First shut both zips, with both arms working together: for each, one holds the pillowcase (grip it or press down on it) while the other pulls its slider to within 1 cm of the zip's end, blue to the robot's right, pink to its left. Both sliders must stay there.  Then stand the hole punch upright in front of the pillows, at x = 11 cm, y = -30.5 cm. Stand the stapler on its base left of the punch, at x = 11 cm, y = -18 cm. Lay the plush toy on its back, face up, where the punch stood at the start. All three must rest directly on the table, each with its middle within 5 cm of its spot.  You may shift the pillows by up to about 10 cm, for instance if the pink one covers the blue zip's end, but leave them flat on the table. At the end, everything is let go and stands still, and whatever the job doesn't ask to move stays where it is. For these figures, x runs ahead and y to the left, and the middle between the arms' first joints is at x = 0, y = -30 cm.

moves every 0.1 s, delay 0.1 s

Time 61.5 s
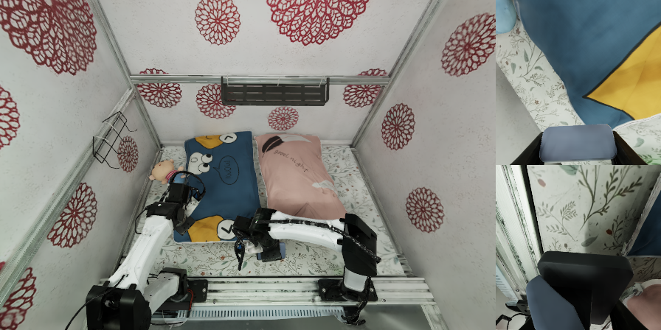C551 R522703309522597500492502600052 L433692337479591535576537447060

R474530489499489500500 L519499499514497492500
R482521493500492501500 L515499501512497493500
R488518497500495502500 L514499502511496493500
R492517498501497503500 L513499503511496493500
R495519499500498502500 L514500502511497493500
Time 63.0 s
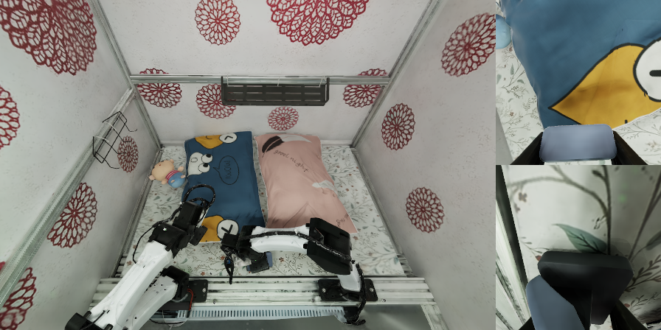C551 R513722306522598502482502598052 L446693332493585552584533457060

R504505495 L499497507507498499500
R504505495 L499497507507498499500
R504505495 L499497507506499500500
R504505495 L500497507506499500500
R504505496 L499497506505499500500
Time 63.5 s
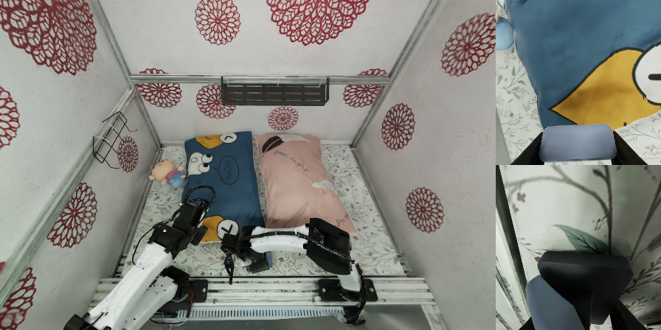C551 R513722306522598502482502598052 L446693332493583555585534459060

R504505496 L499497505504499500500
R504505496 L500498503
R504505496
R504505495
R504505496
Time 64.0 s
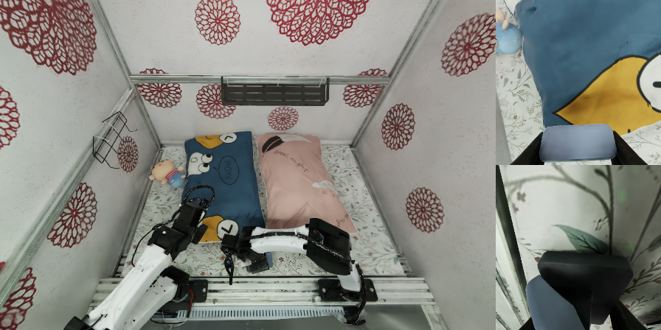C551 R513722306522597503482501598052 L446692334493581558585536461060

R504505496
R503505496498499499520
R504505496498499499520
R503505497499499499513
R502506500
